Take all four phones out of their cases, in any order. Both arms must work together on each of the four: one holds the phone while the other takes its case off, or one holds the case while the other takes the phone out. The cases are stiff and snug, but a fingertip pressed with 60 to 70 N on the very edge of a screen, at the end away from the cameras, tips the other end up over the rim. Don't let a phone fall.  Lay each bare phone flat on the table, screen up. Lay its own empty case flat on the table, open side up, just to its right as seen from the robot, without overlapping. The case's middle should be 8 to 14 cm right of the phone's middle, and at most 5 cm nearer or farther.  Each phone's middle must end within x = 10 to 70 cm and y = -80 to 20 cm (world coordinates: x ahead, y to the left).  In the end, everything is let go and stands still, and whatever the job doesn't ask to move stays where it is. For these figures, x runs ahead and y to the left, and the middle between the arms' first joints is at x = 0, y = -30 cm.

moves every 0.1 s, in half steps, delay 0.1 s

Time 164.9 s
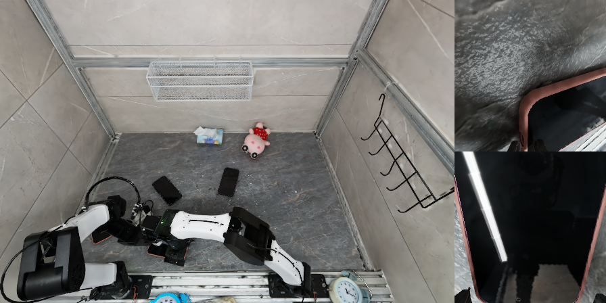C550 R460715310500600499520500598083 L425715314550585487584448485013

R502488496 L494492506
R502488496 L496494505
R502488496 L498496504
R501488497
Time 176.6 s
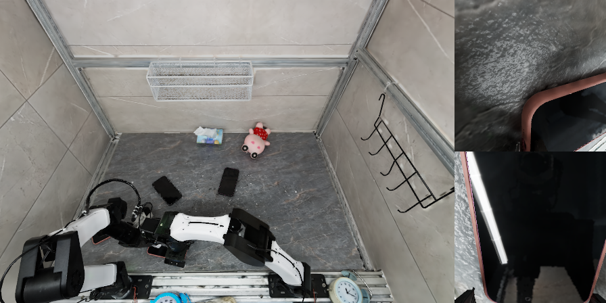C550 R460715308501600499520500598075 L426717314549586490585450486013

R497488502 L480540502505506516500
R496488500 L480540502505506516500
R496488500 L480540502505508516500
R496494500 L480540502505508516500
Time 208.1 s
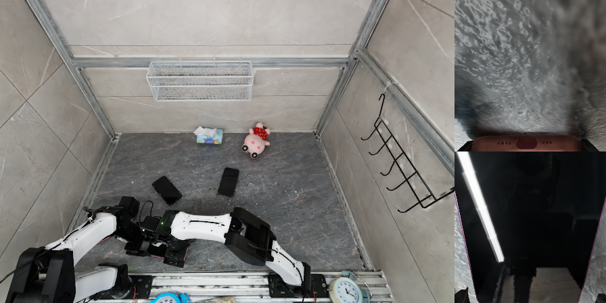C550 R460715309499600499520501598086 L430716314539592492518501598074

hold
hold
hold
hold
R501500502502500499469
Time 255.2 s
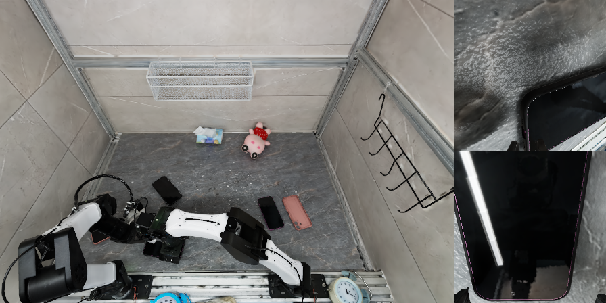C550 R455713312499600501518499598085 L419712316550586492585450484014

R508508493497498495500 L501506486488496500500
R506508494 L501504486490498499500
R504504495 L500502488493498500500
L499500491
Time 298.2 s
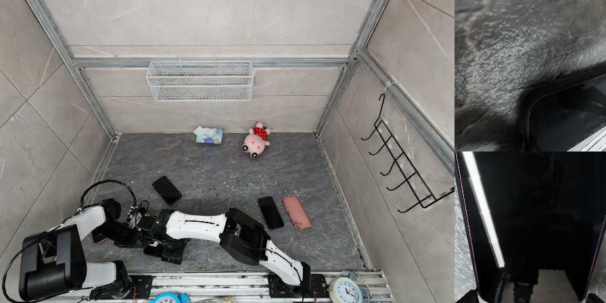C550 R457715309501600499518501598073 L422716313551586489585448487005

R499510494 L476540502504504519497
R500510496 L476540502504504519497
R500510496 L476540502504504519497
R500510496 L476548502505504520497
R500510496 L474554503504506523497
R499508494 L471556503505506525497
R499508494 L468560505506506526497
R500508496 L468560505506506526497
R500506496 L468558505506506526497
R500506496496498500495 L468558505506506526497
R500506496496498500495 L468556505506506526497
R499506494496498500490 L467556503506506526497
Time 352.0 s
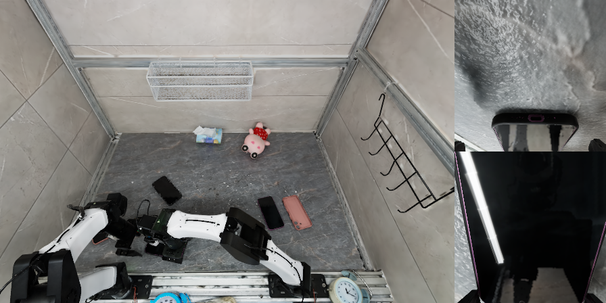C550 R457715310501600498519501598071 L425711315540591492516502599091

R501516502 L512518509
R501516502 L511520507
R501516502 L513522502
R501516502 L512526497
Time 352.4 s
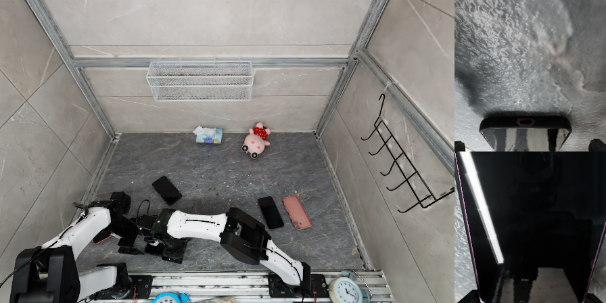C550 R457715310501600498519501598071 L426712317539592493518500598091

R501516502 L512528493
R501516502 L512528493
R501516502 L509522492
R501516502 L506518494
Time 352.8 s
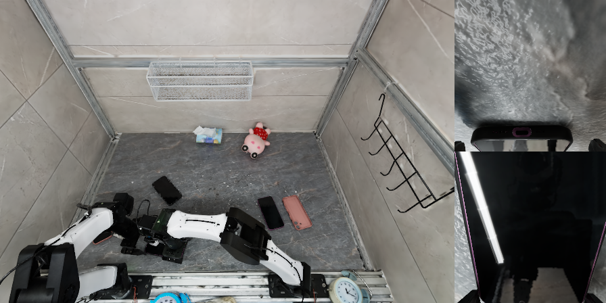C550 R457715310501600498519501598071 L427714316539592493517501598091

R501516502 L505514493499498498492
R501516502 L505512493499500498492
R501516502 L506512490496500498484
R501516502 L504510491498500497484
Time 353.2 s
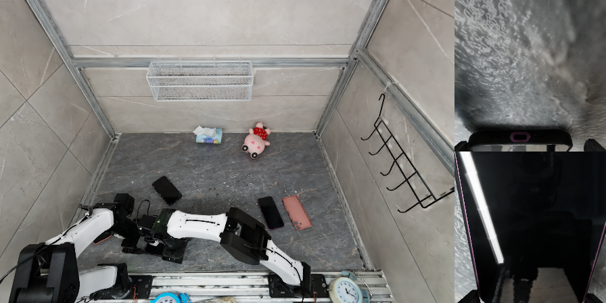C550 R457715310501600498519501598071 L427715316539592492517501599079

R501516502 L504508495499500498484
R501516502 L504506500501500497484
R501516502 L504506500501500497492
R501516502 L504506500501500497492
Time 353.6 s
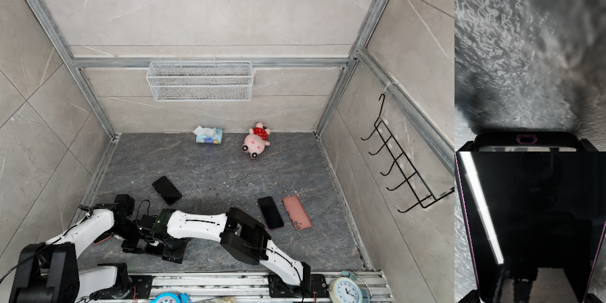C550 R457715310501600498519501598071 L427715316539592492517502599074

R501516502 L504506500501500497492
R501516502 L503506498
R501514502 L503506498
R501514502 L503506498
R501516502 L503506498
R501516502 L503506498
R501516502 L503506498
R501514502 L503506498
R501512502 L499510498499500503490
R501508502 L492512498500500507490
R501502502 L485516497499500510490
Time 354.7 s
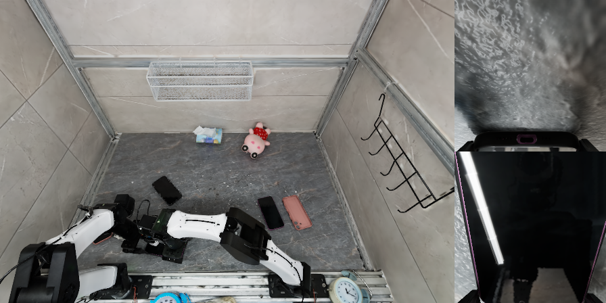C550 R457715310501600498519501598071 L427715316539592492517502599074

R501496502 L480520498501502513490
R499496503 L480520498501502513490
R497490502 L482520497501502513490
R497486502 L482518497501502513490
R497482502 L482518497501500513490
R497478502 L482520497501500513490
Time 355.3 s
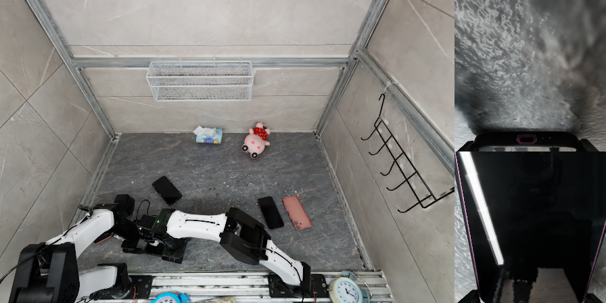C550 R457715310501600498519501598071 L427715316539592492517501599074

R497476502 L482520497500502512490
R497474502 L482520497498502513490
R497474502 L482518497498502513490
R497474502 L482518497498502513490
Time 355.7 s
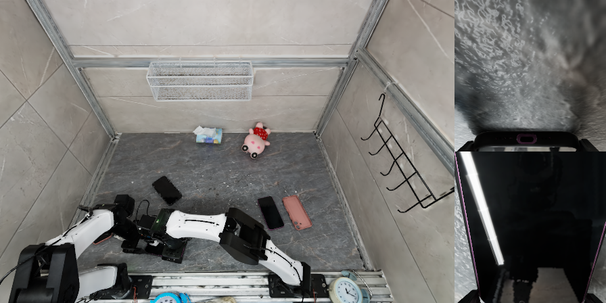C550 R457715310502600499519501598071 L427716316539592492517501599074

R497474502 L482518497498502513490
R497474502 L482518497498502513490
R497474502 L482518497498502513490
R497476502 L482518497499502514490
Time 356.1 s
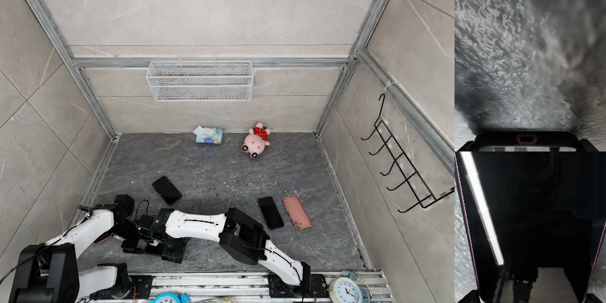C550 R457715310503600499518501598071 L427715316539592492516501599074

R496478500 L482518497501502513490
R496480500 L482520497501502513490
R496482500 L480520498498504513490
R497486499 L480520498498504513490
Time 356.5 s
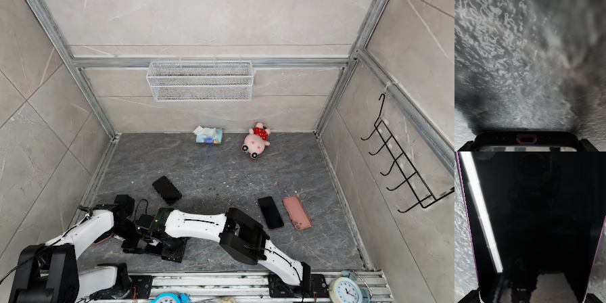C550 R457713310503600500517500599071 L427716316539592493516501599074

R496492498 L480518498498504513490
R496492498 L481516499501502513490
R496494498 L481516499501502513490
R496496500500500504504 L480518498501504513490
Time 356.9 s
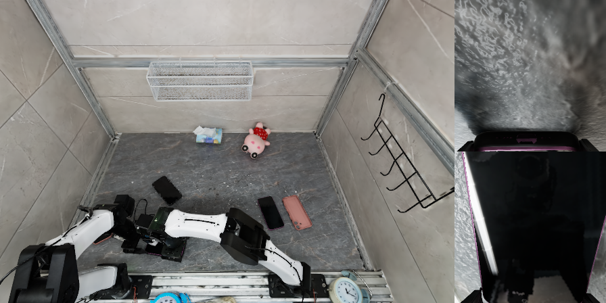C550 R457712310502600500516500599065 L427716316539592493516501599074

R499506503 L480518498498504513490
R501514502 L480518498498504513490
R500500500 L500500500500500500490
R500500500 L500500500
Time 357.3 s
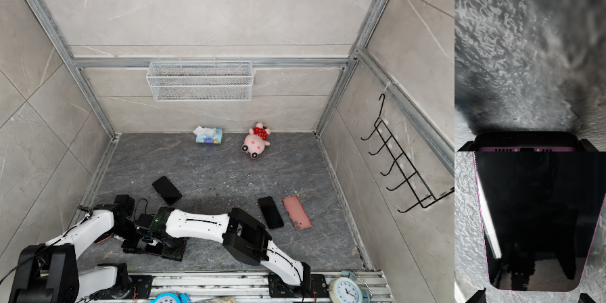C550 R458711310502600500516500599062 L427716316539592493516501599074

L499500498
R497500502
hold
R498500501500500500524
R498500501500500500524
R498500501500500500514
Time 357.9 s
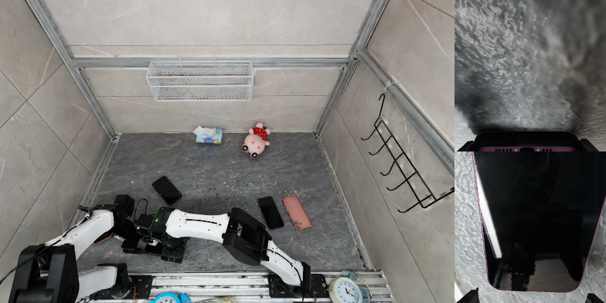C550 R458711310502600500516500599078 L427715316539592493516501599074

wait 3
R497506502501502502500
R496510505499504503500
R496516505499504503500
R498520504
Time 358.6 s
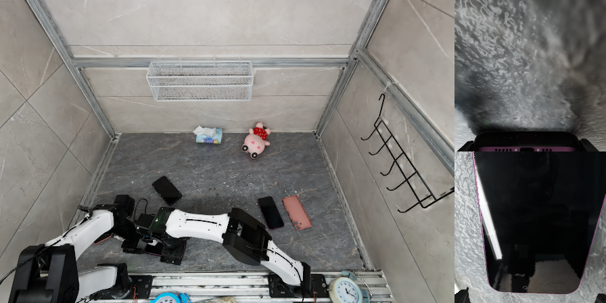C550 R457711310501600500516500599085 L427715316539592493516501599074

R503526501
R504524500
R506524499
R504518500
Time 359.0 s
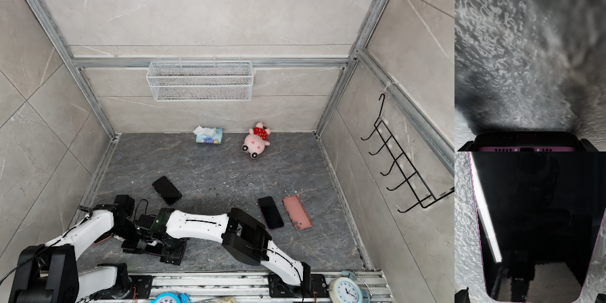C550 R456713310500600501516500599085 L427715316539592493516501599074

R504516500
R506516499498504497469
R506516499498504497469
R506514499498504497483
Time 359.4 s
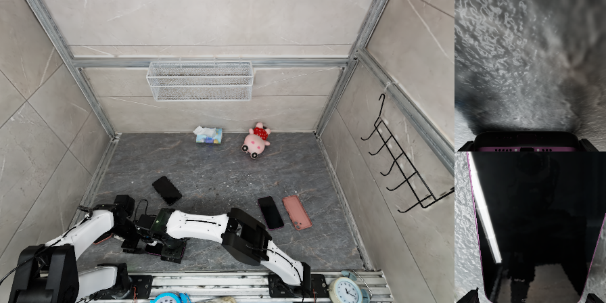C550 R456713310500600501516499599056 L427715316539592493516501599074

R504512500
R503510501
R503510501
R503510501
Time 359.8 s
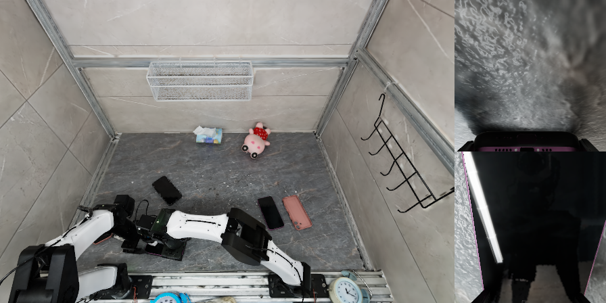C550 R457714310500600500518500598055 L427715316539592493516501599074

R503508498
R502508499
R502506499
R502504499
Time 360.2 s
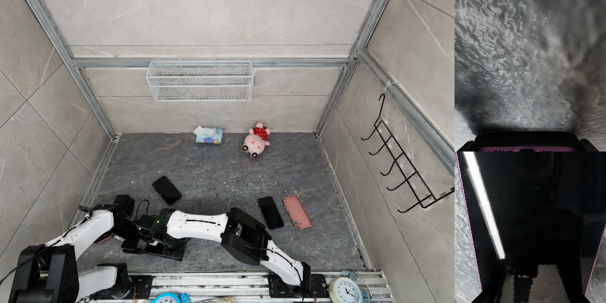C550 R457715310501600500518500598055 L427715316539592493516501599074

hold
hold
hold
R500494500502500515536
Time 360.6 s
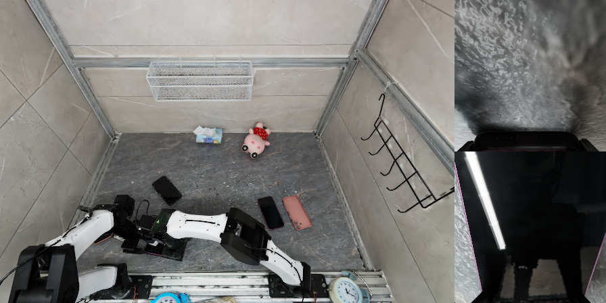C550 R457715310501600500518500598055 L427715316539592493516501599074

R500488500504500530536
R483484503506500543520
R446462511510500557500
R421456519512500560500
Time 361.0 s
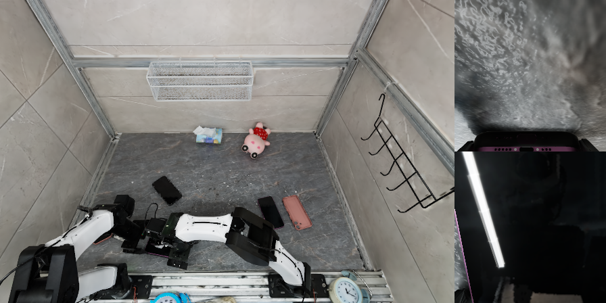C550 R461718309494600500518501598090 L427715316539592493516501599074

R413458521512500560500
R416458519511500554500
R435460515508500542500
R441460514506500538500
